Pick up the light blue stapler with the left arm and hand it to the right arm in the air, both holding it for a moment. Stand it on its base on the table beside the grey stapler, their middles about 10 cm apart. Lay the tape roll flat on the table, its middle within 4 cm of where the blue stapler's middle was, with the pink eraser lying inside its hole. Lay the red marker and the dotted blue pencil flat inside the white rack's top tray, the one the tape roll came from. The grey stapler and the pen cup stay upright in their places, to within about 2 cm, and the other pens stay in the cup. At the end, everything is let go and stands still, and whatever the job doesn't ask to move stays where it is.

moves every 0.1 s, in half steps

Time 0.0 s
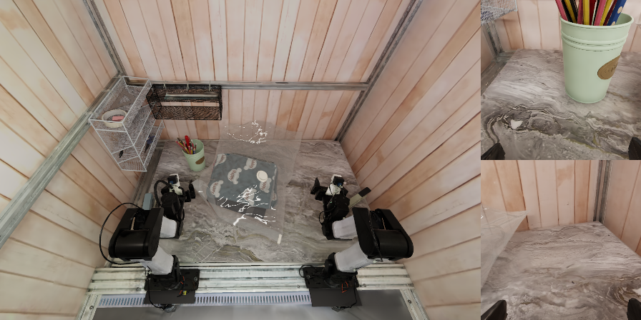C551 R602686378522512597597503478093 L431692380491518598600498509092

L481498479492502500500
L463496459482502500500
L449494443476504501500
L452502438471506500500
L462532434459510500500
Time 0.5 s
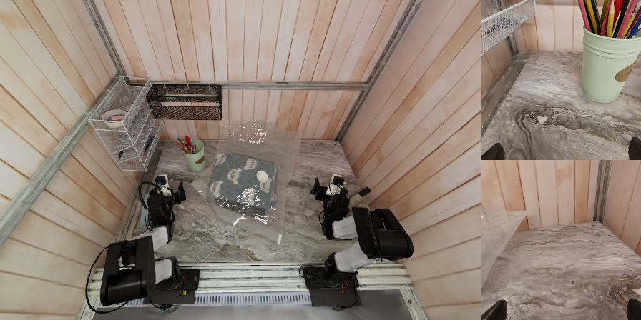C551 R602686378522512597597503478093 L421686372489522597599498512092

L467544431454512497500
L465538430454514497500
L463524432456516497500
L482518453467516497500
L486520450469518496490
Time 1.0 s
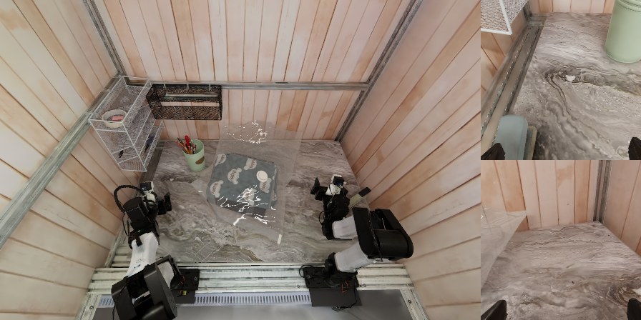C551 R602686378522512597597503478093 L410690359489544589599500512090

L482524444467518497490
L473512446473514497495
L471502447473516499489
L476506446473518497489
L474510444473518497494
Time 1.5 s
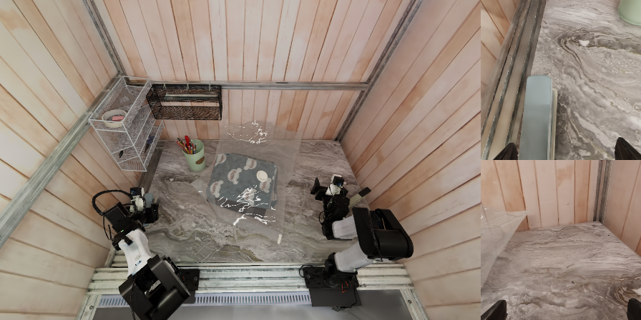C551 R602686378522512597597503478093 L400692348491559580599500510072

L490510459481516498500
L497508466485516497489
L498504472487516499489
L488498474489512498494
L487494478490510500500
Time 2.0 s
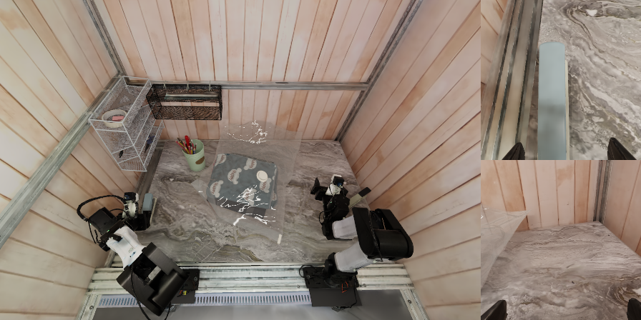C551 R602686378522512597597503478093 L396695341495568573600500506062

L492494483494510499500
L495494487494510499500
L496494489496508499500
L496492489496508499500
L494492489496506499500
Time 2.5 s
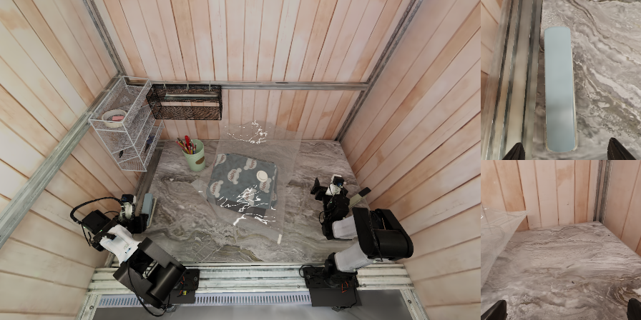C551 R602686378522512597597503478093 L394696338497572570600501504062

L494492491498506498500
L497492496
L502490500
L503488504
L501488504
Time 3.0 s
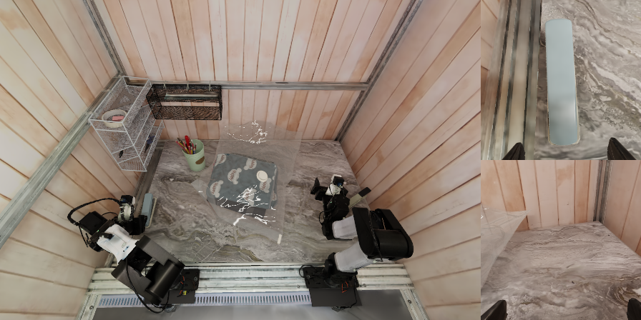C551 R602686378522512597597503478093 L394696336498573568600501503062

L501486504
L501490504
L502494502
hold
hold
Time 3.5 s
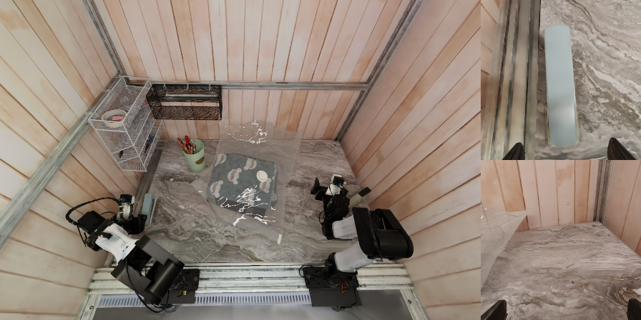C551 R602686378522512597597503478093 L394695337499572569600500501062

hold
hold
hold
L497528513
L495550526500496500500
L494562530
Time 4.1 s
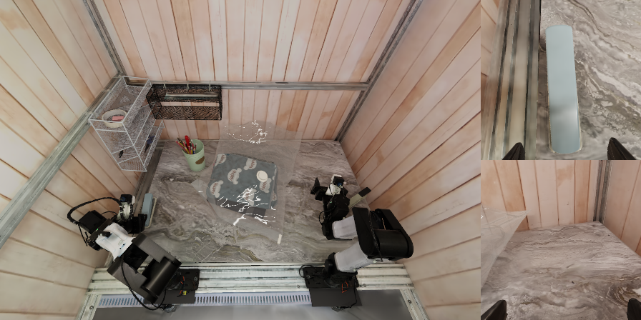C551 R602686378522512597597503478093 L393698339500572569600499501062

L497564525500494500500
L490554520501492504500
L487546517499492506500
L491540514499494506500
L492528510499494504500
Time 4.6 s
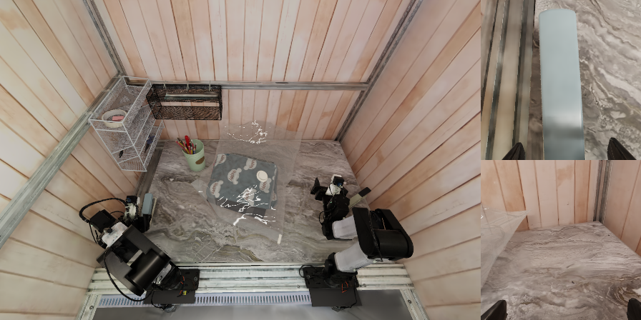C551 R602686378522512597597503478093 L393707342500572570600498502062

L495528505499494504500
L498528500498494502500
L502532498
L504534497
L502532498
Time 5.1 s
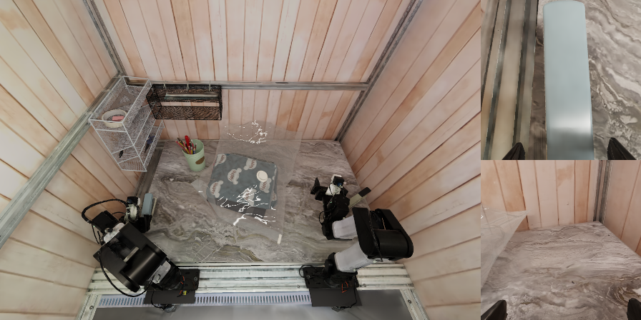C551 R602686378522512597597503478093 L392710343499571570600499503062

L504530497
L504524497
L504518497
L505516497496498503491
L505516495496498501491
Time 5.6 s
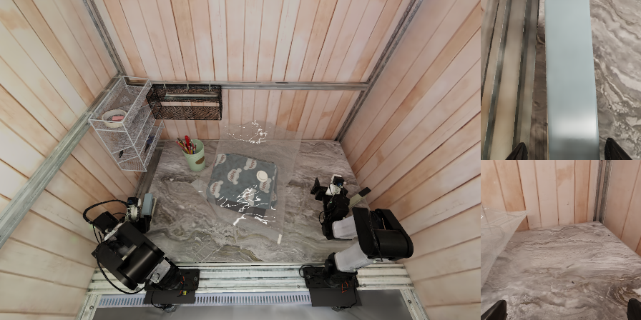C551 R602686378522512597597503478093 L392711344498571571600500503056

L507516494496498501482
L507516494496498499482
L507514494496498499482
L502508498496498501482
L500504498498498500482
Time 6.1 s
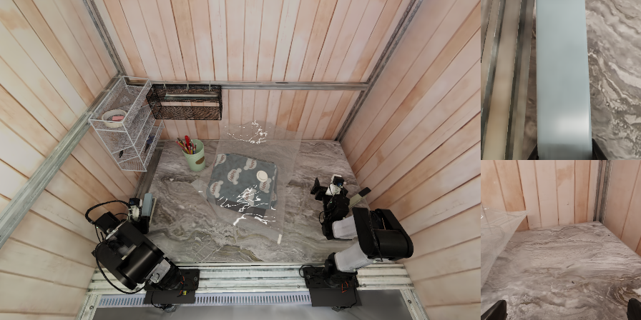C551 R602686378522512597597503478093 L393713343498572570600499503032

L500504498498498500482
L500504498498498500491
L499504496498498500491
L501504496498500500491
L501504496
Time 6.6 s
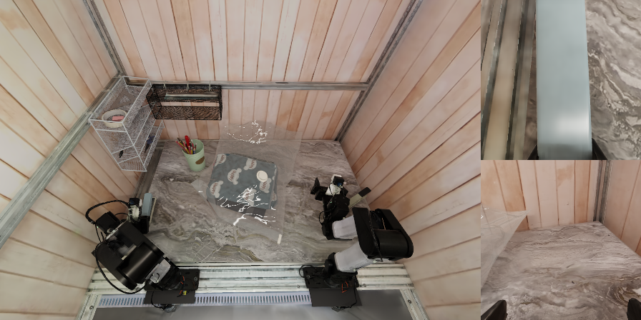C551 R602686378522512597597503478093 L392713343497571570600499504032

L501504496
L501504496
L502504498
L502502498
L502502498
L504502497
L504502497
L502502498
L504502497
L502502498
L502502498
R493478493498488498500 L505458497
R485454489495476495500 L508414498498502500490
R476430483493464493500 L531384502500516500490
R468432482488458490500 L551364512507532503490
R458448484478450490500 L577374517508548500490
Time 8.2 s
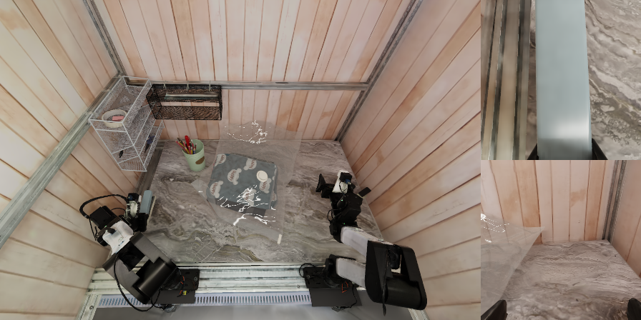C551 R601671375509507599600499491093 L396700341500575566600501498032

R454462483469446490500 L599392514509556496490
R448462478467442490500 L611400512511560492490
R441458473469440490500 L613396513512560491490
R432462469472438492500 L612388516515560493490
R426466466472436492500 L610384516517560494490
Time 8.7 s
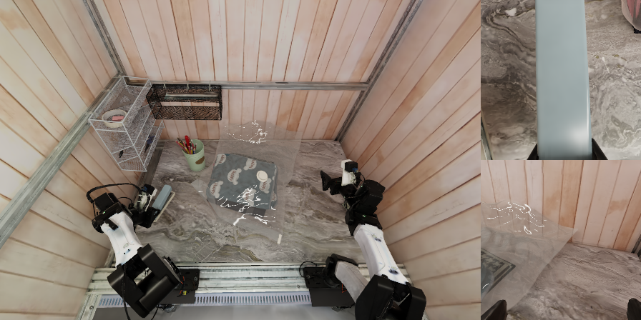C551 R595657372481518596597492521093 L415687342525577558593499463032

R423474465474440493495 L605390513517556494490
R423478465478444492495 L600398510517550492490
R434490469481454496500 L584410509516540490490
R433494471483456495500 L584414509516538490490
R429490472485456495500 L586414513516540490490
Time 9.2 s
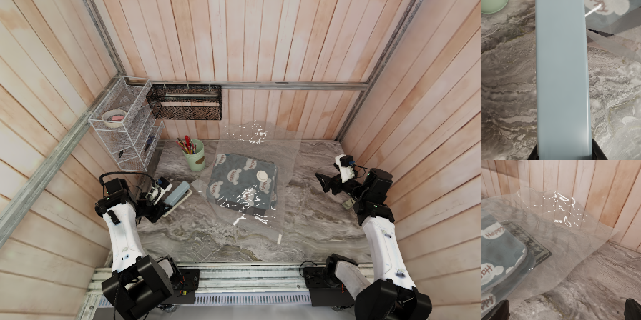C551 R584652368456530585587491548088 L430676342541577548578498437032

R432486475489460494500 L583418516516538490490
R432482475491460494492 L586424519516536489490
R431484473489460494492 L588430521514536487490
R434484475491460494495 L588434523512534487490
R435484473491460496500 L591436526511532485490
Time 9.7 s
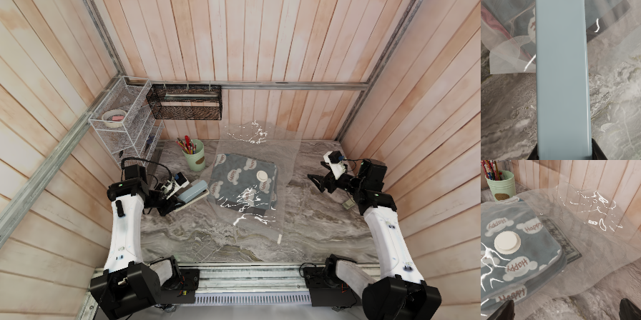C551 R572649366440537571573491567081 L446669343553577536558499418032

R435484471491462496500 L592440530511530485490
R435484471489462496500 L594444530511528485490
R435480471491460496492 L595446535511528485490
R437480470489460496492 L596446539514526487490
R436482468489460496500 L597448543514526487490
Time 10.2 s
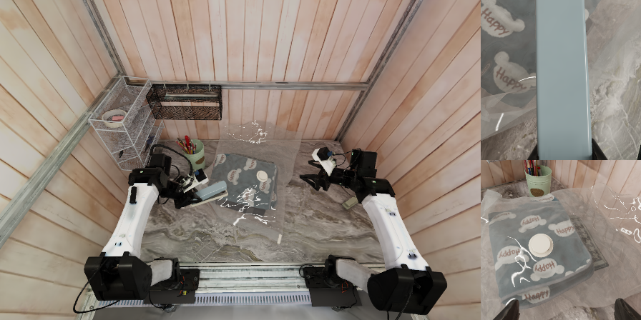C551 R560646364428543554556492582073 L463666346561577521537496407032

R436482466489460496500 L597448543514526487490
R436484466489462496500 L597448543514526487490
R438482466489462496500 L597448543513528485490
R438482466487462497492 L599450543511528485490
R440480466487462497492 L600450540511528485490
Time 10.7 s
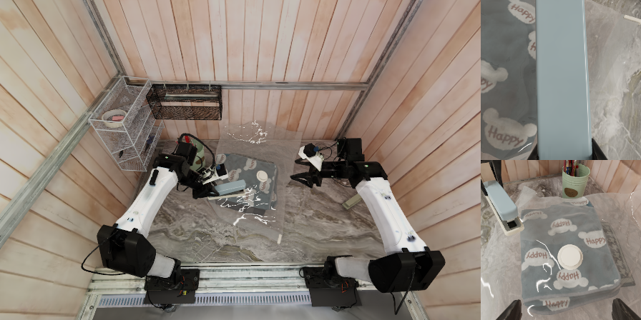C551 R548643361420549535536494593068 L480665351564577507516495401032

R444482465487464497500 L597450535511528483490
R461488467489472498500 L573452526511520483490
R467490468490476500500 L563452520509518484490
R469490470490478502500 L558452514509518484490
R468486472490478502500 L560452514507518484490
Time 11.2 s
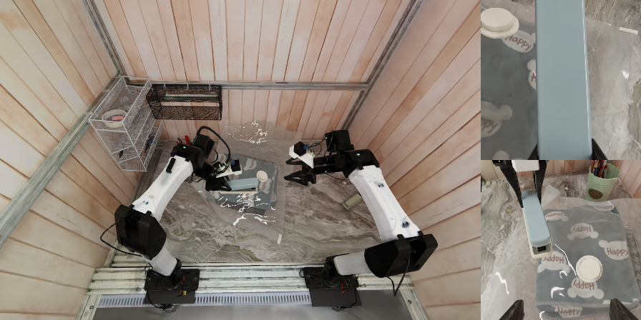C551 R541641359418553521522496597066 L492664356564577500504497400032

R470486475490480502500 L555456509507516484490
R477486476491482504500 L548458506505514483490
R479488476493484504500 L544456505505512483490
R481488477493486504500 L542456506505512483490
R481488477493486504500 L542456504505512483490
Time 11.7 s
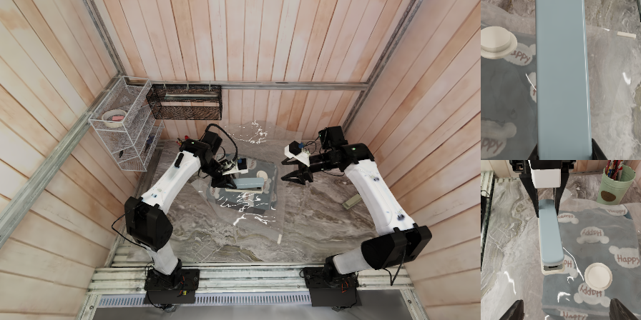C551 R538640357418555514515498599066 L497663357564577496497497400032

R482486481493486504500 L541456502505512483490
R482488481493488504500 L541456502505512483490
R486490480493490506500 L535456501504508481490
R490492480493492506500 L531458500504506481490
R492490483493492506500 L526458499502504481490
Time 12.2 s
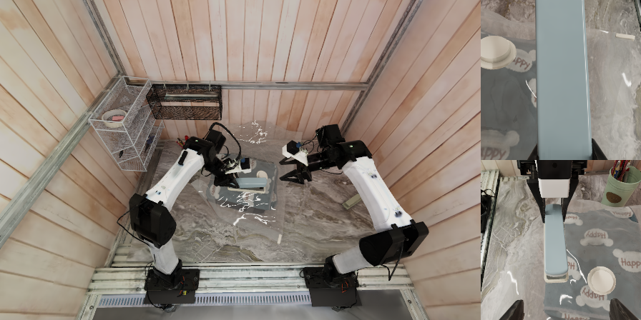C551 R536640357418556511512499599066 L499663358563577494494497400032

R492490483493494506500 L526458499502504481490
R493490485495494505500 L526458499502504481490
R492490483495494505500 L526458499504504481490
R493490487495494505500 L524462497503504483490
R494492491497496505500 L520474496501504485490
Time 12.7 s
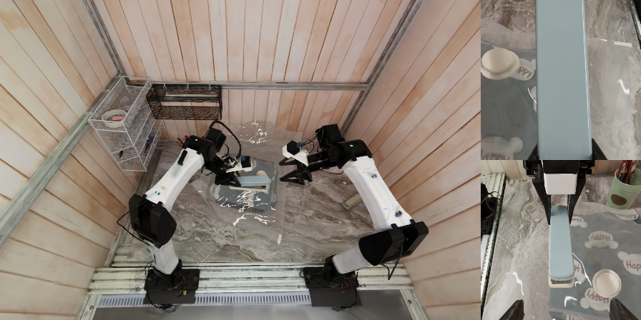C551 R536639355417555508510501600066 L501660358567574494492498400032

R497496495 L512480500502502489490
L506490501
L502494502
L500496502
hold
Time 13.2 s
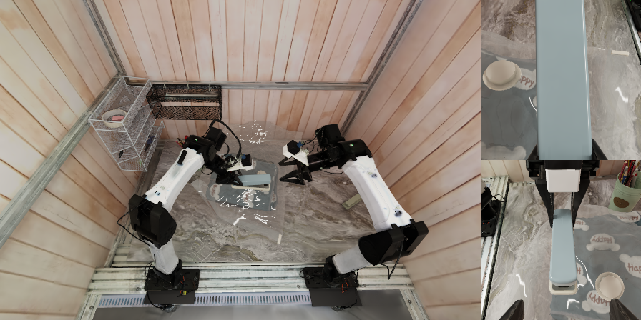C551 R535638355416554507509502600066 L503658358570571493491499400032

hold
hold
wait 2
R478522503
R456542503
R448548505
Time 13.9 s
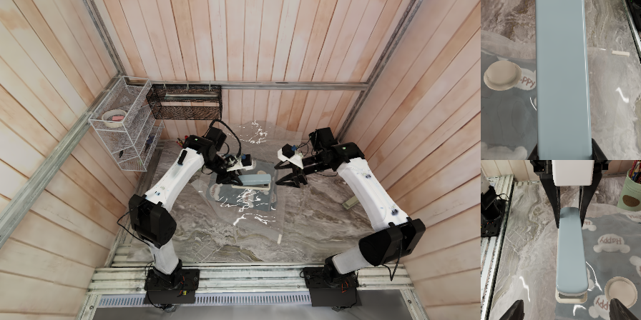C551 R531644353416554502506506600066 L503658358570571493491499400032

R454536514508506498500
R466520523512510500500
R470514523514510499500
R476512523512510500500
R486506521512510500500
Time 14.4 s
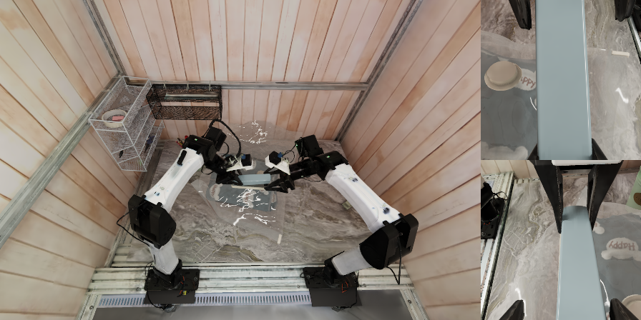C551 R523651353416554501505506600066 L503658358570571494491500400032

R490502520510510500500
R491500518510510498500 L498504500
R489500515510508498500 L498504500
R489504515510508498500 L498504500
R491506514508508498500 L498504500
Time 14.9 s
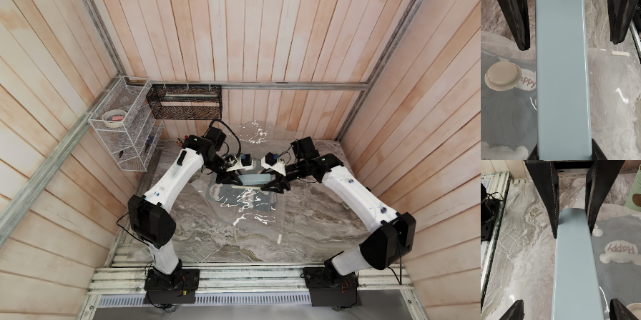C551 R520653354416554503506505600066 L503657358570571494491500400032

R491506516508508498500 L498504500
R495500515508506498500
R499498515508506498500
R501498514508506498500
R503498514508506498491
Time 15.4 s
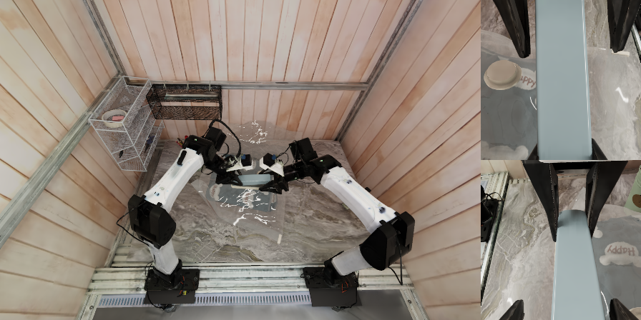C551 R519654354416554503506504600064 L502658358570572494492500400032

R503500514506506499491
R503500514506506499482
R502498512506506499482
R504496507504504499482
R503496504502504500482
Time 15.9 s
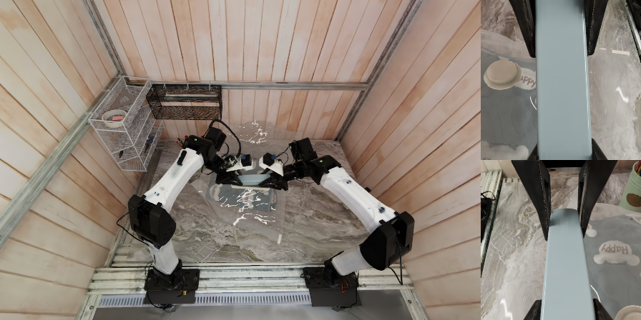C551 R519654356416555506509502600035 L502658358570572494492500400032

R502496502502502500482
R502496500502500500482
R502496500502500500491
R502496500502500500491
R502496500500500500491
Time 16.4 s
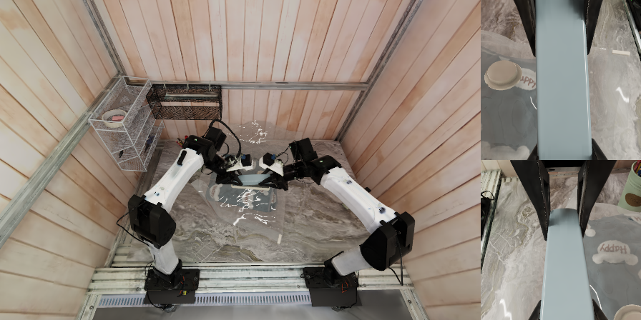C551 R519654356417555507509502600032 L503658358570571494491500400032

R502496500
R500496500
R500496498
R500496498
hold
hold
hold
R500496498
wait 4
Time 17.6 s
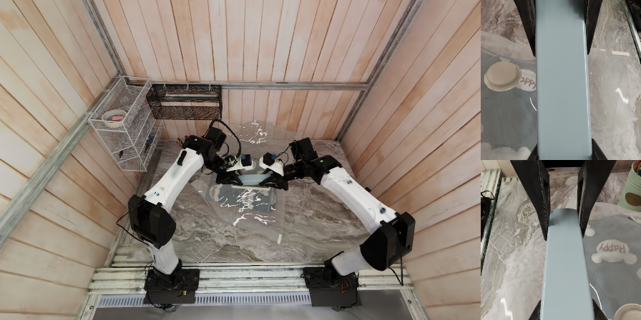C551 R519654356417555507509502600032 L503658358570571494491500400032

L500502500498500502531
L500502500498500502531
L498502500498500502520
R497496505
R497494505
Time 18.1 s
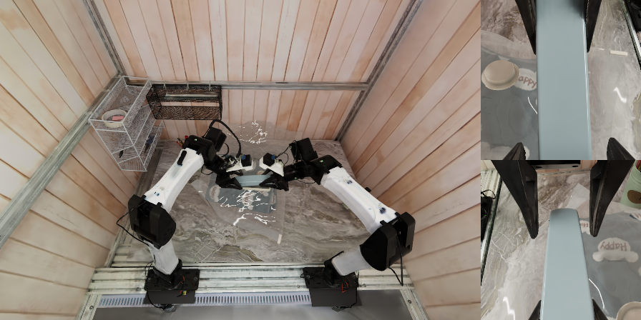C551 R519654355417556506509503600032 L502658357570572493491499400061

R497494505
R496496503 L479480506503500495500
R496496503 L457462507504498491500
R496496503 L440448506503498487500
R517498515502514502490 L427446501514498491500
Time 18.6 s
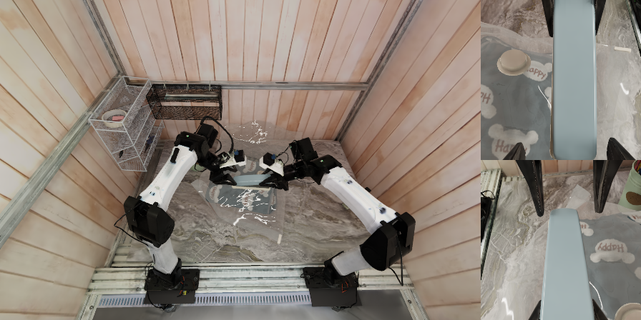C551 R519654355417555507509502600032 L495654360571571497496500400061

R538500527502526502490 L427446491524498497500
R544502526502530502490 L439454484525498503500
R558508535500538500490 L434460485531496510500
R561514540498544498490 L425474493534492515500
R550516535495538497490 L437490501526492515500
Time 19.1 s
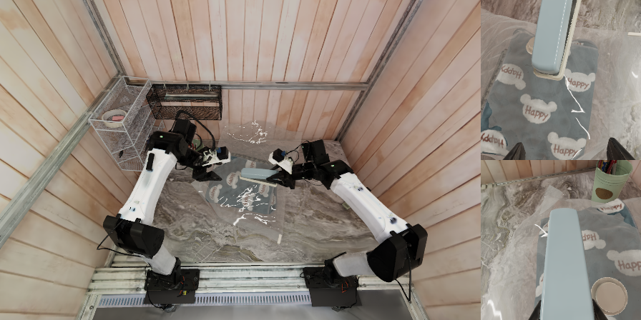C551 R528652360419553524528500596032 L481644359568571515501519402061

R553516538495540497490 L433490502528490519500
R558514541498544498490 L430488508533490520500
R552518536498538498490 L439494511528492517500
R559516539498542498490 L433486512535490519500
R562512544500544498490 L429482513537490521500
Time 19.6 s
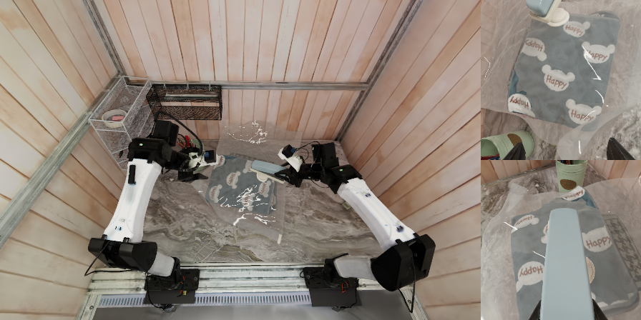C551 R537653366426554540549501587032 L469640359559574532506536407061

R553514538500538498490 L439490513530492518500
R559512539500542498490 L433482514535490519500
R562512542500546498490 L428482517537490521500
R555512538500540498490 L438488517532490518500
R562512542500544498490 L434480518537490519500
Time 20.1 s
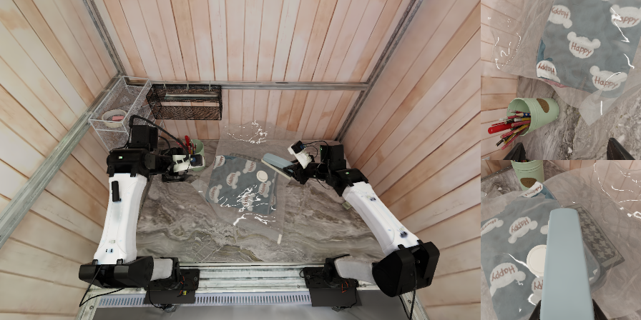C551 R547653372437555556567502574032 L455635360548571551510554416061

R567512545500546498490 L430478519539490521500
R559512539500540498490 L439482519532492518500
R563510540502544498490 L433478522535490519500
R568508541504546499490 L430476525537492521500
R563508536504542499490 L433484524532492518500
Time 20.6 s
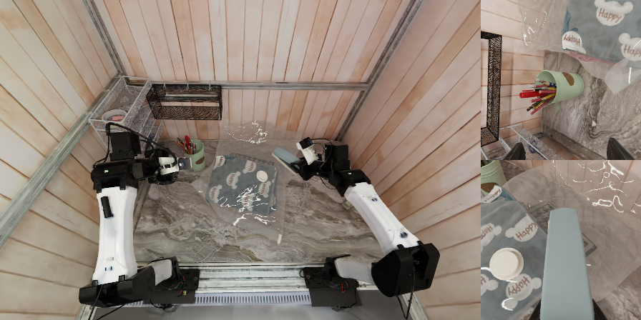C551 R557654379452556568582502557032 L442631361535564568511569429061

R567506539504544499490 L430480529537492519500
R568504541504546499490 L429476533539494521500
R563504538504542497490 L435478532537494519500
R567508539504544497490 L432472535539494521500
R570512541504546497490 L430470539541496520500
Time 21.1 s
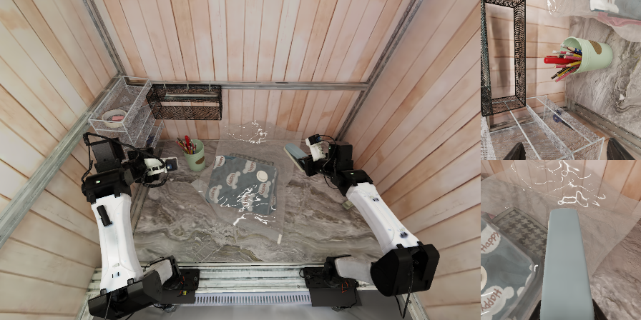C551 R567654383468555577593502538032 L427629364522554581509582443061

R568514541504544497490 L430472537539496519500
R569520539502546498490 L427470542539496521500
R570526534502548498490 L427470542541496522500
R568528531502546498490 L427470542541496522500
R571534528502548498490 L423468543541494522500
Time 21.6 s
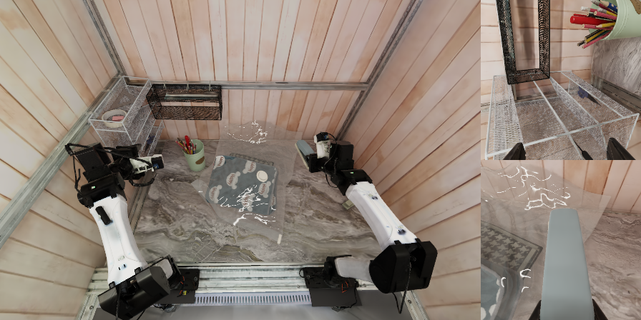C551 R576655388485555582599502517032 L412627370510540591505591460061

R573538526502550498490 L421462543544494524500
R572538522502548498490 L421466543542494524500
R571540516502548498490 L417472544537494523500
R572540512504548497490 L415472542537494523500
R571542510503548495490 L414470540537492523500
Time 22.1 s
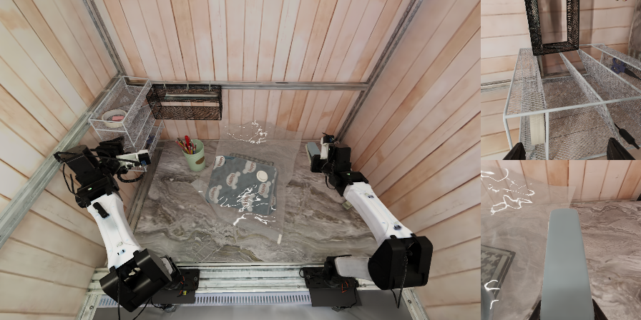C551 R585661389504556583600502494032 L395624376500522598497598478061

R573544507503550495490 L414474538533494520491
R575544505503550495490 L414476536530496516491
R574544503505550495490 L413478534525496513488
R582550499505556495490 L442478524520498510493
R589556498505562495490 L474470514516502509500
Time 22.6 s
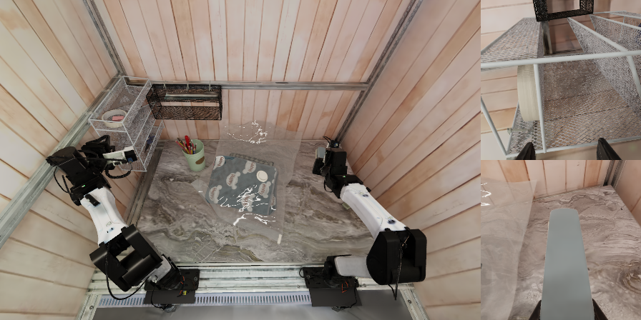C551 R595669389523557579596502471032 L380625382494512599493599488047

R597560494505566495490 L495462505514502509500
R600560491505570493490 L498464502512502508500
R600558489505570493490 L498474500509502506500
R599556486505570493490 L496480501509500504500
R576538484505554493490 L496484501507500505500
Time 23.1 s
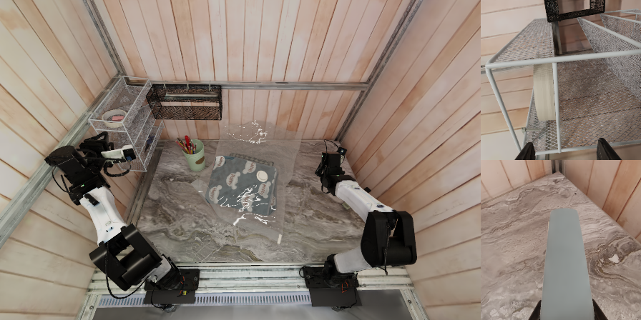C551 R608680389547558566581501441032 L380621383496507600490599492047

R572534481504552491490 L496490501
R568528482506550491490 L496496501
R568532484504550491490
R558522486504540489490 L498504500
R552510487506536489490 L498504502
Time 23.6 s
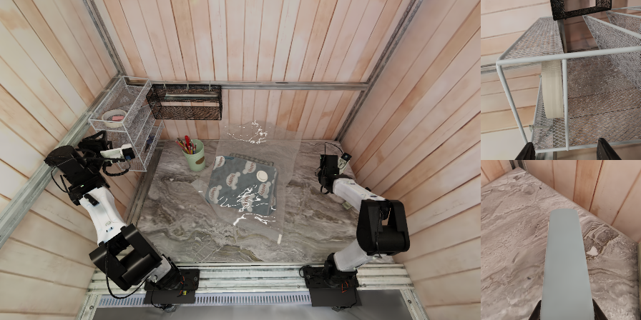C551 R616688387559559555567501426032 L380620382495505600488599494047

R547504490506532489490 L498504502
R547504490504532489490 L498504502
R545508489501530487490
R542508487501528487490
R541510483500528488490
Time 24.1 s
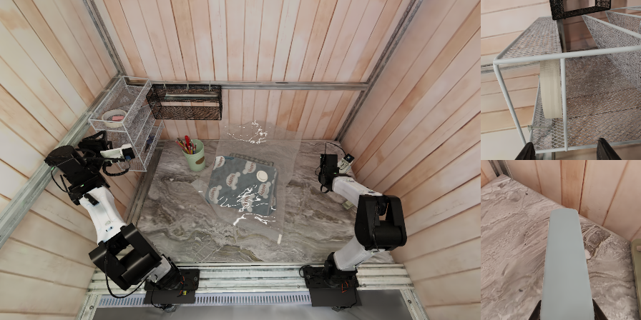C551 R619689388564558550560503420032 L380620383495505600489599494047

R541510483500528488490
R540508484500526488490
R535504482497522486490
R531502483497520486490
R527500484497518486490
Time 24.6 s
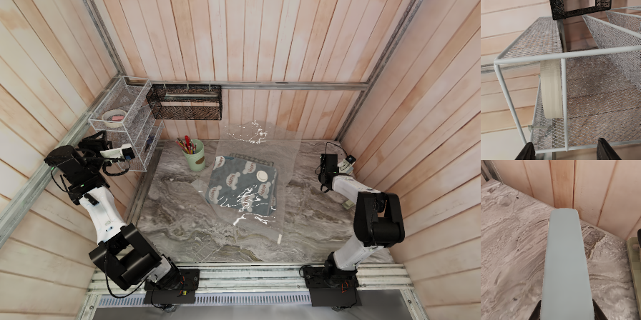C551 R622690388567558547555505417032 L380620383495505600489599494047

R525500485495516487490
R525502483495516487490
R525502483495514487490
R523504481494514489490
R519500484496510491490
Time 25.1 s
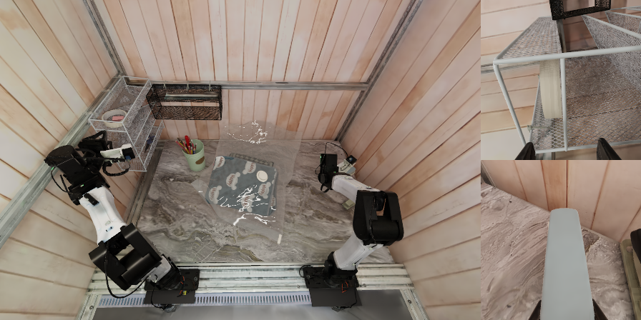C551 R624691387570556544552502414032 L380620383495506600489599494047

R512498487496508493490
R507498493499504494490
R503500495
hold
R498504498
